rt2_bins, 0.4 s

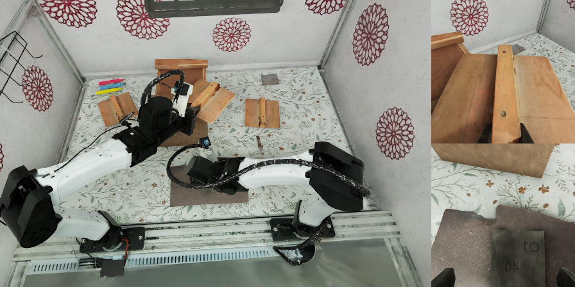R 198 -2 84, 60 26 -76, 27 -96 -12, 86. L 327 20 251, 76 -54 -35, -57 -82 2, 19. Camera -186 -29 861, 53 -2 -85, -6 -100 -2

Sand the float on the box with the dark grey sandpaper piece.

0 128 127 128 129 128 128 17 128 127 128 128 128 126 255
